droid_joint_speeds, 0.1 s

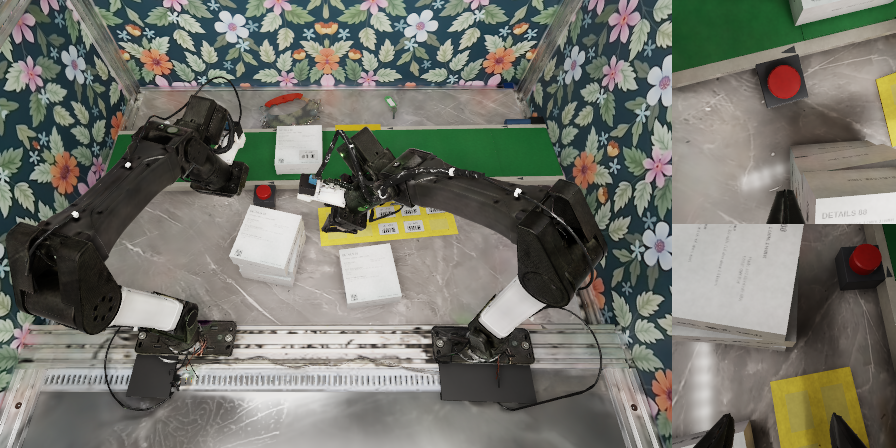R joints 46 90 65 -33 -20 -35, 229 14 130, 7 58 -81, 100 -7 4, 54. L joints -15 77 64 -57 6 -6, 280 210 150, 28 -18 -94, -21 -97 12, 0. Camera -180 -17 838, 48 2 -88, 3 -100 -1

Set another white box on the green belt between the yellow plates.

[0.62, -0.17, -0.23, 0.32, 0.46, 0.60, 0.40, 0.21, -0.70, -0.60, 0.16, 0.24, 0.03, 1.00]
